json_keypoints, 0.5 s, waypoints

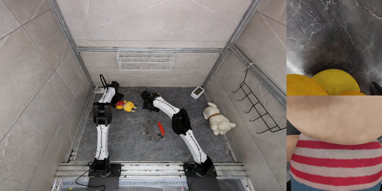R 461 -14 37, 33 -12 -94, -26 -97 3, 93. L 519 296 33, 13 -1 -99, 86 -50 12, 92. Camera -96 75 905, 63 -1 -78, 0 -100 1
{"right": {"points": [421.5, -0.1, 149.8, 475.6, 40.3, 35.7, 446.8, -68.5, 39.1]}, "left": {"points": [503.3, 296.6, 152.1, 567.3, 267.8, 39.7, 470.9, 323.9, 26.6]}}

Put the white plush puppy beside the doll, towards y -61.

{"right": {"points": [406.8, 4.9, 192.0, 461.8, 46.3, 78.5, 433.3, -63.5, 81.3]}, "left": {"points": [496.9, 298.5, 198.3, 564.7, 272.1, 87.3, 466.2, 326.3, 72.2]}}
